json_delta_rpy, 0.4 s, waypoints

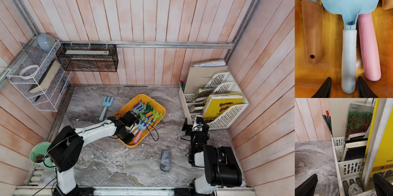R 368 -344 126, 98 -15 -15, -15 -99 1, 89. L 297 52 32, 15 -12 -98, -64 -77 0, 42. Camera -82 -72 933, 61 1 -79, 1 -100 0

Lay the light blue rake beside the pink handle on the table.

{"right": {"position": {"x": 0.0, "y": 0.0, "z": 0.1}}, "left": {"position": {"x": -8.9, "y": 3.2, "z": -18.7}, "rotation": {"roll": 2.0, "pitch": 2.3, "yaw": 0.6}, "grip": 0.43}}
